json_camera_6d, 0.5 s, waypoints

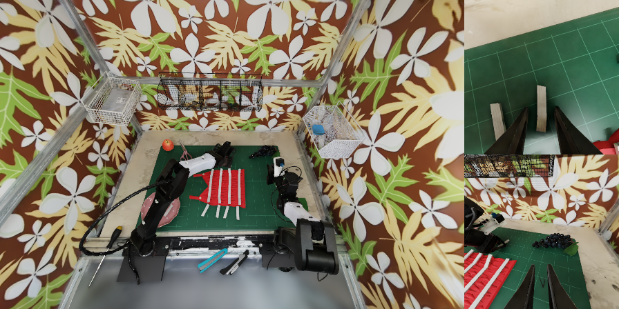R 198 61 864, -26 -63 73, 97 -19 18, 20. L -39 41 1045, 14 6 99, 96 25 -15, 37. Camera 880, 2 -60 -80
{"right": {"position": [0.198, 0.061, 0.864], "rotation": [-0.029, -0.749, -0.662, 0.966, -0.192, 0.175], "gripper": 0.020}, "left": {"position": [-0.039, 0.041, 1.045], "rotation": [0.251, -0.968, 0.022, 0.958, 0.245, -0.151], "gripper": 0.037}}

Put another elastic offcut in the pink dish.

{"right": {"position": [0.198, 0.061, 0.864], "rotation": [-0.029, -0.749, -0.662, 0.966, -0.192, 0.176], "gripper": 0.019}, "left": {"position": [-0.040, 0.044, 1.047], "rotation": [0.251, -0.968, 0.020, 0.958, 0.245, -0.151], "gripper": 0.000}}
